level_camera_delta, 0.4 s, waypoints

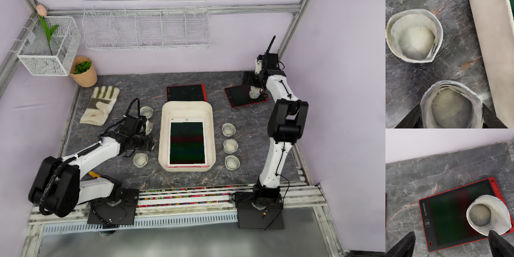R 319 776 731, -10 77 63, 99 15 -3, 89. L -197 859 416, 21 89 41, 97 -13 -21, 61. Camera 916, 2 87 50, 100 -2 0

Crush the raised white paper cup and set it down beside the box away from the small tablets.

R540520500495510488501 L476514514508492512496
